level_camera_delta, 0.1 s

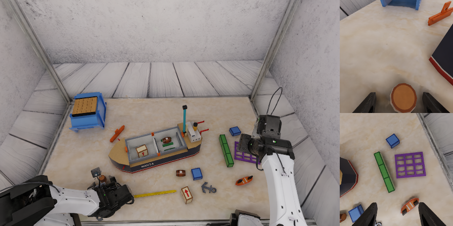R 314 663 409, 12 83 54, 94 8 -33, 61. L -304 842 338, -41 50 77, 89 3 45, 62. Camera 865, 0 75 66, 100 1 0

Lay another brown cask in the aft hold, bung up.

R500500500500500500501 L505500503501499497501
